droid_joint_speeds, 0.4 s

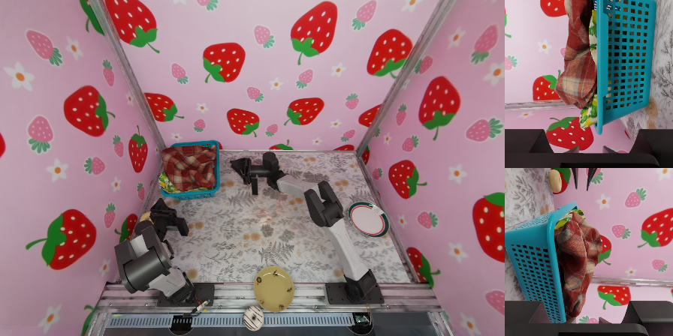R joints 33 145 109 30 -53 -95, 509 154 163, 6 100 -6, -1 6 100, 29. L joints 36 86 9 67 41 95, 324 454 125, 99 -8 -12, -12 0 -99, 30. Camera -127 72 890, 64 -1 -77, -1 -100 0

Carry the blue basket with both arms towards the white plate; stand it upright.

[0.04, 0.09, 0.14, -0.03, 0.03, 0.01, 0.61, 0.00, 0.00, 0.00, 0.00, 0.00, 0.00, 0.60]
